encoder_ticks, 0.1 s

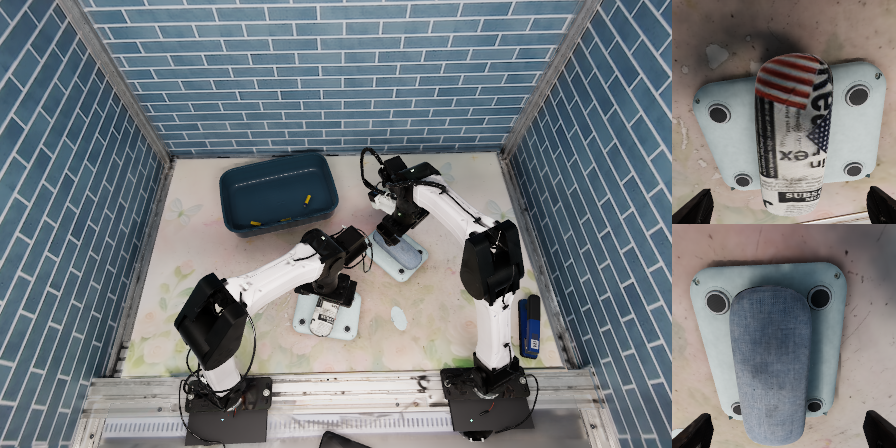R joints 24 121 105 -73 1 -17, 382 -143 96, 2 0 -100, 65 -76 2, 87. L joints -49 102 77 -66 0 -30, 209 65 93, 0 1 -100, -33 -94 -1, 88. Camera -112 43 980, 51 -1 -86, -4 -100 -1
2321,3428,3248,1221,2060,1850,87,1490,3206,2928,1298,2049,1703,88

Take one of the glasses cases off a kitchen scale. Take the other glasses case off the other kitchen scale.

2323,3430,3241,1213,2054,1847,87,1490,3206,2928,1298,2049,1703,87
